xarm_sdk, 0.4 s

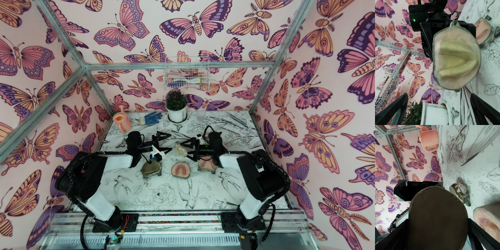R 320 -27 138, 16 97 -19, -24 -15 -96, 85. L 352 55 159, 26 -96 -10, -33 1 -95, 95. Camera -49 -48 798, 64 0 -77, -1 -100 -1
right.set_servo_cartesian([319.7, -26.9, 137.7, -101.4, 11.9, -11.6])
right.set_gripper_position(756)
left.set_servo_cartesian([351.8, 55.2, 159.0, -96.0, -18.1, -163.0])
left.set_gripper_position(847)

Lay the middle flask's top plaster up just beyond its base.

right.set_servo_cartesian([323.0, -26.8, 155.8, -95.5, 18.1, -13.7])
right.set_gripper_position(539)
left.set_servo_cartesian([352.9, 43.0, 154.9, -95.9, -17.4, -162.6])
left.set_gripper_position(850)
